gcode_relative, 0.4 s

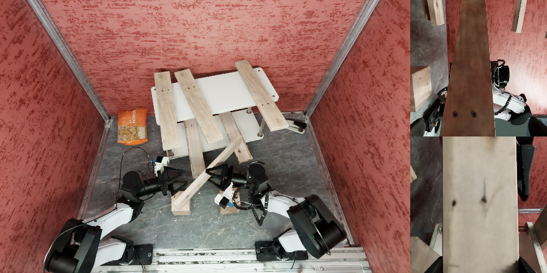R 252 -31 205, 23 97 -4, 5 2 100, 63. L 238 70 218, 23 -97 -1, 2 0 100, 93. Camera -99 -18 1005, 56 0 -83, -3 -100 -2

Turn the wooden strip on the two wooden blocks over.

T1 G91 G1 X0.6 Y0.3 Z-0.7 A-0.1 B0.3 C0.1 S46.5
T2 G91 G1 X-0.2 Y0.0 Z-0.7 A0.0 B0.1 C0.0 S92.6
